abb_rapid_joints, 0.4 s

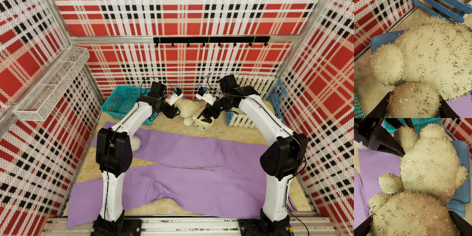R joints 17 120 120 -61 -28 -33, 462 -79 219, 28 58 -76, 86 -51 -7, 89. L joints -19 125 113 -37 23 25, 525 60 173, 44 -58 -69, -79 -61 1, 50. Camera -50 55 797, 64 0 -77, -1 -100 0
T_ROB_R: MoveAbsJ [17.5,119.6,120.4,-61.1,-28.2,-33.0], vmax, fine, tool0;
T_ROB_R: g_MoveTo 88.5;
T_ROB_L: MoveAbsJ [-18.7,124.9,112.9,-36.7,23.1,25.1], vmax, fine, tool0;
T_ROB_L: g_MoveTo 49.9;

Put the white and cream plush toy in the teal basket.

T_ROB_R: MoveAbsJ [15.2,116.0,119.8,-64.2,-30.3,-35.0], vmax, fine, tool0;
T_ROB_R: g_MoveTo 89.0;
T_ROB_L: MoveAbsJ [-18.5,124.5,112.9,-36.6,23.6,25.4], vmax, fine, tool0;
T_ROB_L: g_MoveTo 7.2;
